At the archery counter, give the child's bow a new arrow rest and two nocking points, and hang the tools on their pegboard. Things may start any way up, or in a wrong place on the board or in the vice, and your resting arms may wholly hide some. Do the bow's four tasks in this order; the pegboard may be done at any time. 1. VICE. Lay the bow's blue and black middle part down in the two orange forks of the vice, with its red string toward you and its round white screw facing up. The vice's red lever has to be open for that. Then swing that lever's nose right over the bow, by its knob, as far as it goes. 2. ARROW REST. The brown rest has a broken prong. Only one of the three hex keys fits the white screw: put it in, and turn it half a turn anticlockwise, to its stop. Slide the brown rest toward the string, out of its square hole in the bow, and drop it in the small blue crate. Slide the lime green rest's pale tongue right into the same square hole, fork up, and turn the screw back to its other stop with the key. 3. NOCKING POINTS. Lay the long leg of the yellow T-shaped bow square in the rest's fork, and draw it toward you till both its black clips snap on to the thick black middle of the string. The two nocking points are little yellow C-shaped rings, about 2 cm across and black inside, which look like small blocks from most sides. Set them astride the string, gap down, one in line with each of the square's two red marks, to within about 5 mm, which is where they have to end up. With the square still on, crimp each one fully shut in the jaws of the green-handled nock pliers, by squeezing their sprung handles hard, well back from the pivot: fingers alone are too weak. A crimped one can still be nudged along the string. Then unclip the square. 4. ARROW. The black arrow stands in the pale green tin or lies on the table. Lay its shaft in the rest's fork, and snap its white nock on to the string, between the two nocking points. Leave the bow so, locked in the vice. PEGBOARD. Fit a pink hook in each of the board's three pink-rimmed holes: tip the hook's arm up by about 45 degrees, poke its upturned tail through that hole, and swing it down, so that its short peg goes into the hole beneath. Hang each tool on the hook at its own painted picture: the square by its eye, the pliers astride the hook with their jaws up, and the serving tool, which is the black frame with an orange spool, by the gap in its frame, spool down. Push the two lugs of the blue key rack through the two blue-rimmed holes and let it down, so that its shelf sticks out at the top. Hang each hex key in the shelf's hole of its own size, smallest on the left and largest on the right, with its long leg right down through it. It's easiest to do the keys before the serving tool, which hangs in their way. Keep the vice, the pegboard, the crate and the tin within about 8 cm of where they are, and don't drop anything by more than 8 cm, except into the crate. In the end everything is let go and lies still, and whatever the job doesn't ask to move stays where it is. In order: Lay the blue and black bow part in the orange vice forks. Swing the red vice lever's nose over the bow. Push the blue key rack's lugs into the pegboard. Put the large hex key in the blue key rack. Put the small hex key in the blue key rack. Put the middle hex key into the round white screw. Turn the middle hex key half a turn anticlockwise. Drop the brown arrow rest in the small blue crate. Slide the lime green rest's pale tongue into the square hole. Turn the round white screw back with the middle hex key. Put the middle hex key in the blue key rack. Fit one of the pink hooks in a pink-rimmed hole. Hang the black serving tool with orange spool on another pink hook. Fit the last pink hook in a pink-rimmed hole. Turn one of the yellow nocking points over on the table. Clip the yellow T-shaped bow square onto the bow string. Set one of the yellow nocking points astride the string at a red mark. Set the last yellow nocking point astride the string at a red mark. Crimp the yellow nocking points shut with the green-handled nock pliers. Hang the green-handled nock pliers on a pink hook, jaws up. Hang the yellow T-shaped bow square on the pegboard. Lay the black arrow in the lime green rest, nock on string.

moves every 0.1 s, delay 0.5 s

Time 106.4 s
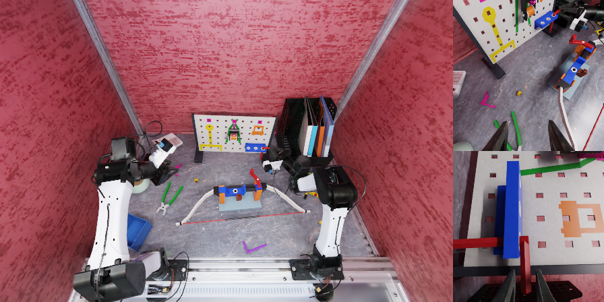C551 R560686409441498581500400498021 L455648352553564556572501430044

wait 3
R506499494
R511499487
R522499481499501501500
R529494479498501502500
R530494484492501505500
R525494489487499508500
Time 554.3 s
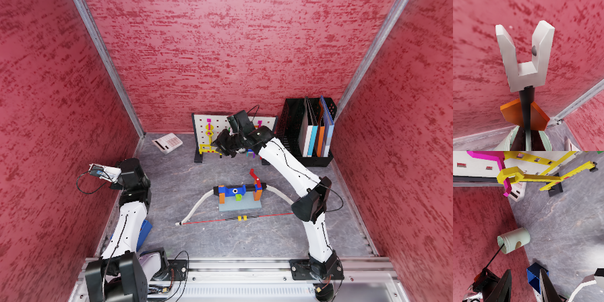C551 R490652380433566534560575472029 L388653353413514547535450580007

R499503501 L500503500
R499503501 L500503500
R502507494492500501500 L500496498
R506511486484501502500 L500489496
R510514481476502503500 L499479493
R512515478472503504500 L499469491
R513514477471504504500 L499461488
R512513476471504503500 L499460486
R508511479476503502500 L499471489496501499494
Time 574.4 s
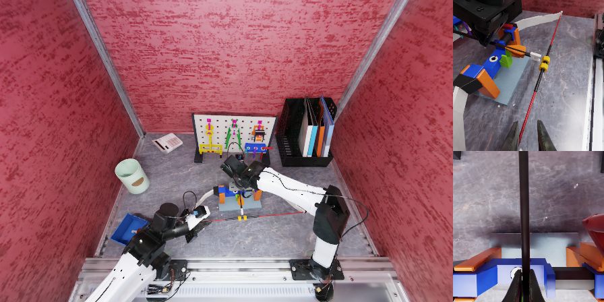C551 R517688357494590543599502510007 L489684315578547540543504410021

R498513500497499498494
R498512500497499498494
R498510500497499499494
R498509500
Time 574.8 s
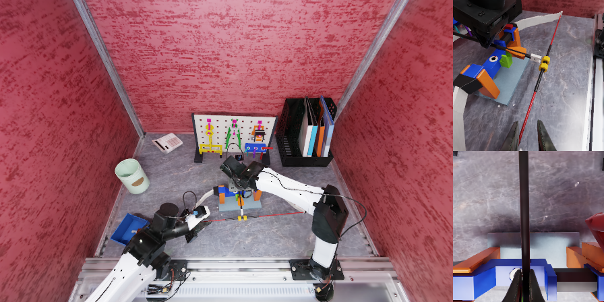C551 R517690357494591542599501510007 L489684315578547540543504410021

R498508499
R498508500
R499507500
R499504500
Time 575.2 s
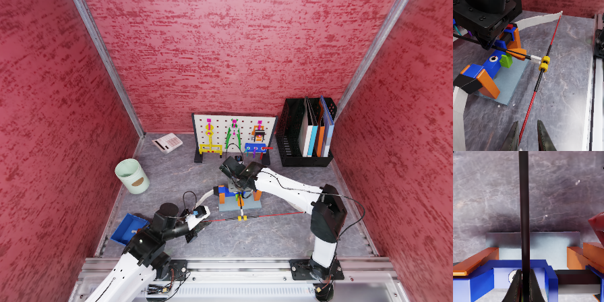C551 R517691357495591541599501510007 L489684315578547540543504410021

hold
hold
R500498501
R500498501
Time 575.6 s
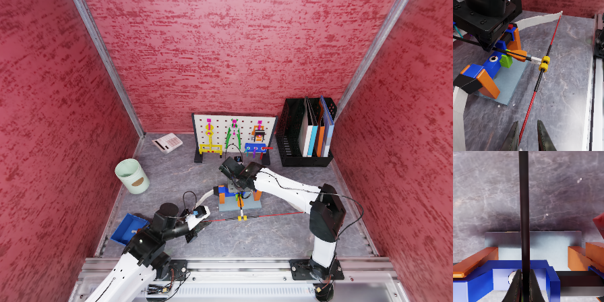C551 R517693357496592540599500511007 L489684315578547540543504410021

R500498501
hold
hold
hold
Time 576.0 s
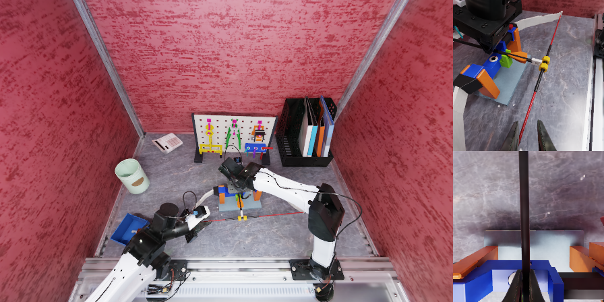C551 R517694356496592539599500512007 L489684315578547540543504410021

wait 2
R500499499
R500499498
R500500496
R501500496499501500494
R502501495
R502501494
R502502492
R503502491498501500494
R503503490
R503503490497501500494
R504504489497502500494
R504503489497502500494
R504504489497502500494
R504503489496501500494
R504504489496501500494
R504504488496501500494
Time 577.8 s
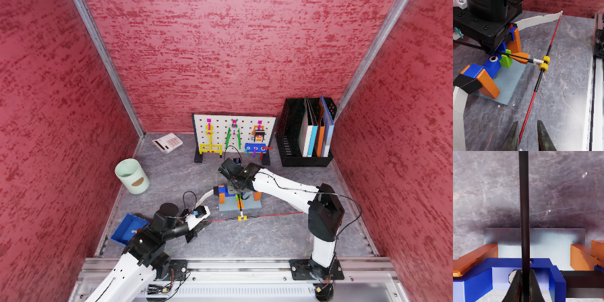C551 R517694355496593538599500512007 L489684315578547540543504410021

R505504488496501500494
R505504488496501500494
R505504488496501500494
R505504488496501500494
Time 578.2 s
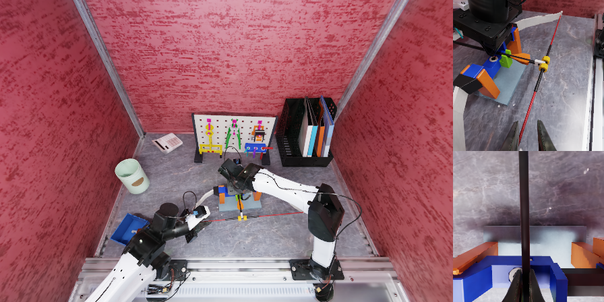C551 R517695354496593536599500512007 L489684315578547540543504410021

R505504488496501500494
R504504490497501499494
R503502493
R501500498
R501499498
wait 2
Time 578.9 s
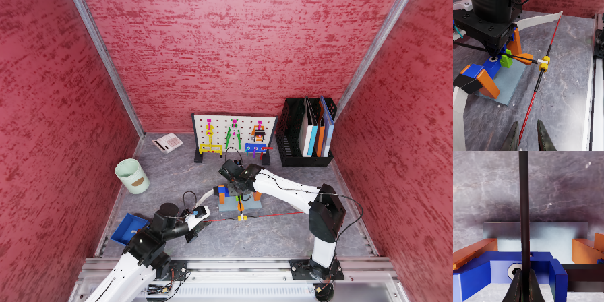C551 R517695352495594534599501511007 L489684315578547540543504410021

hold
hold
hold
hold
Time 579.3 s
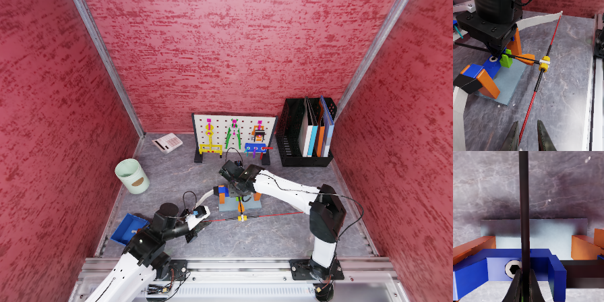C551 R518696352496594534599501511007 L489684315578547540543504410021

R499500500499500501516
R499500500499500501516
R499500500499500501513
R499499504
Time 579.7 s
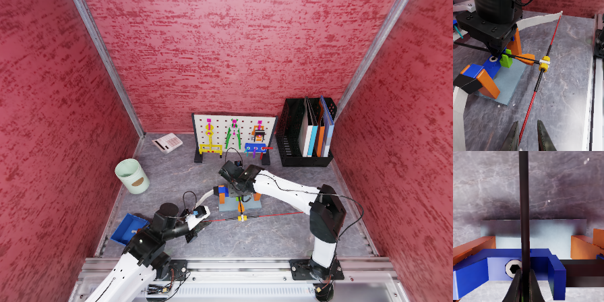C551 R518695352496594534599500511007 L489684315578547540543504410021

R499499504
R499499504
R499499504
R499499503
R499499503
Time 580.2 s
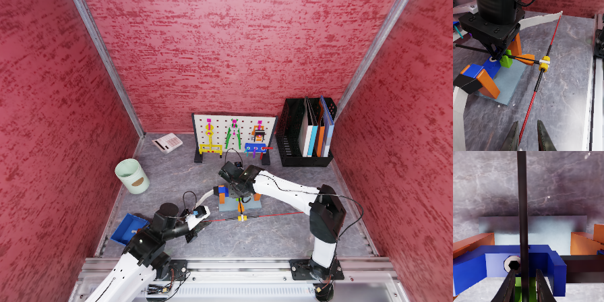C551 R518696351497594533599500511021 L489684315578547540543504410021

R499499503
R499499502
R499499502
R499499502
R499499502
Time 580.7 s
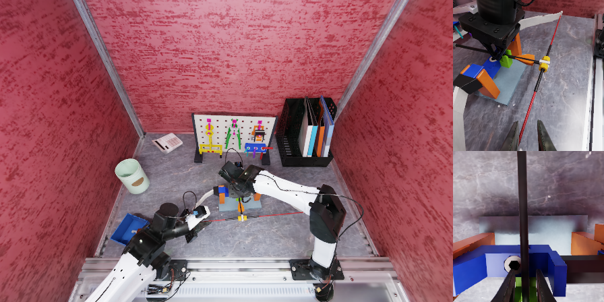C551 R518696351496595532599500511021 L489684315578547540543504410021

R499499502
R499499502
R499499502
R499499501
R499499501
hold
R500494500 L490492509499496503524
R500488498 L480485517498492507524
R501485496 L475479520497491509513
R510475496501501499505 L470472518495492510525
R518466495501500499505 L464472515492492511524
R536457500502500500521 L458470511488491510536
R550452505503499501519 L458470506487491509524
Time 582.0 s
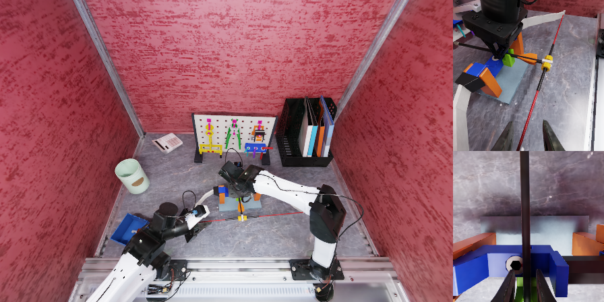C551 R517695351495595532599501511021 L487683317576549543547505412038

R564455508503499500528 L458471498485492506517
R568462504503497499518 L460471493485493504506
R560476494501495497527 L477483488487498501500
R550485490500494496518 L496495484490504499500
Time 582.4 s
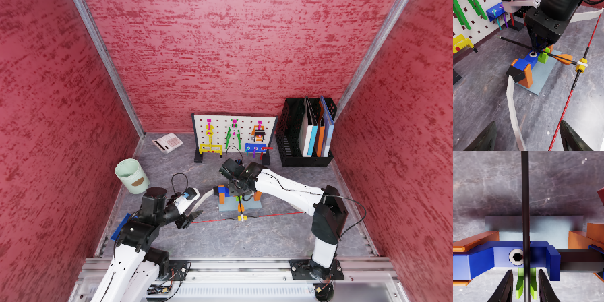C551 R518690350495594533599502512030 L474672328562557555562508422074

R543488488499494496510 L509505482492507497500
R530495490498495497500 L510503486495505497500
R532495488499496497518 L509499491497504497500
R534494486500496497517 L508499493498504497500
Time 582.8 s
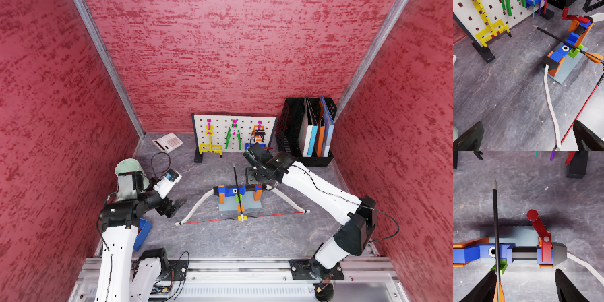C551 R536672355491591541599506510066 L457660333546567559575507434097

R539492484501497497509 L506499495498503497500
R532492487501497498500 L505497497500502498500
R525495486501496498500 L503497499
R521500487499496498500 L501497500
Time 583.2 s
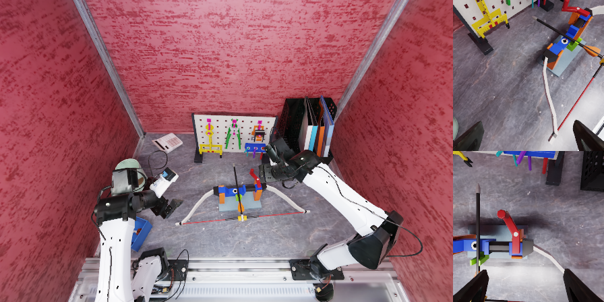C551 R549666355491590543599504513083 L456661331546571554574503432097

R520503486499497497500
R518502487499498498500
R514502488499498498500
R512503490
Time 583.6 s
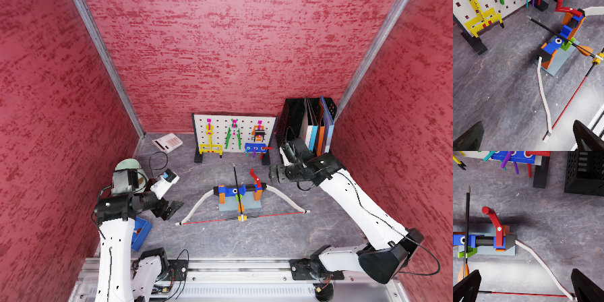C551 R560660352491588547599503514096 L457661329549571551572500431097

R510505491
R510506492498499499500
R509505491
R509504491
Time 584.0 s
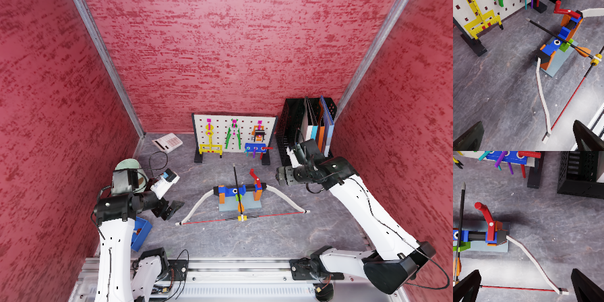C551 R566658350491587549599501516096 L457660329550570551572500430097

R507504493
R504506494
R502507495
R501507495
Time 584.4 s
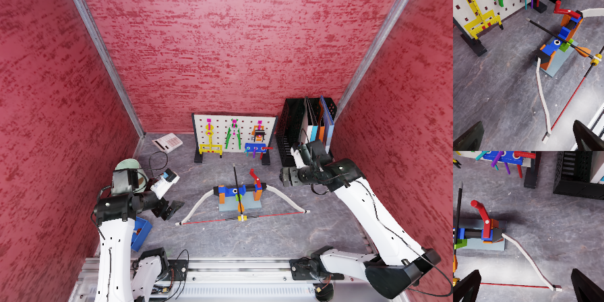C551 R569657349492586550599500517096 L457660329550570551572500430097

R501507495
R501507495
R501506496
R501503498
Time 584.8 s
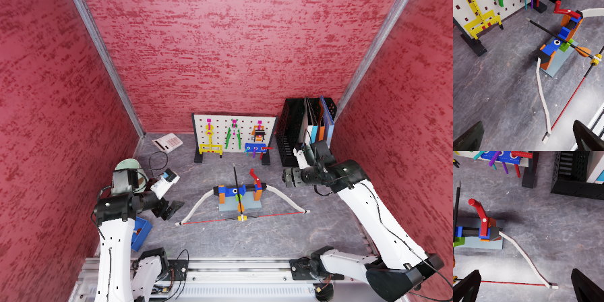C551 R570657348492586550599500517096 L457660329550570551572500430097

hold
hold
hold
hold
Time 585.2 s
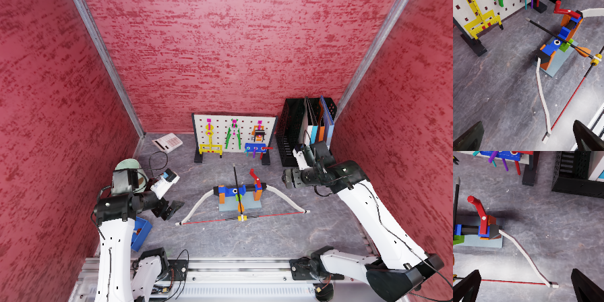C551 R571658347491587549598500517096 L457660329550570551572500430097

hold
hold
hold
hold
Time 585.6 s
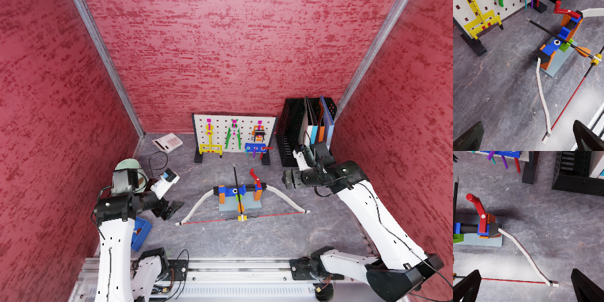C551 R571658347491587548599500517096 L457660329550570551572500430097

hold
hold
hold
hold
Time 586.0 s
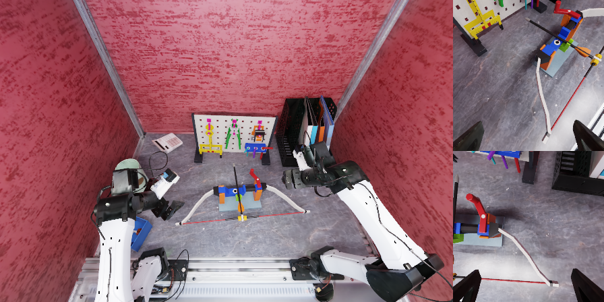C551 R571658347491587548599500517096 L457660329550570551572500430097

hold
hold
hold
hold
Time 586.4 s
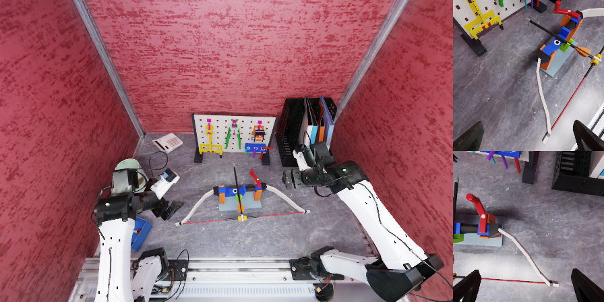C551 R571658347491587548599500517096 L457660329550570551572500430097

done
